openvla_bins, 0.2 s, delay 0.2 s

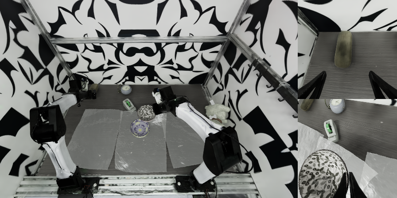R 39 63 777, -40 17 90, 88 -20 43, 5. L -453 -41 935, -10 -13 99, 100 1 10, 88. Camera 800, 0 -63 -78

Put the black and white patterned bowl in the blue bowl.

117 145 129 129 123 123 0 128 128 128 128 128 128 255
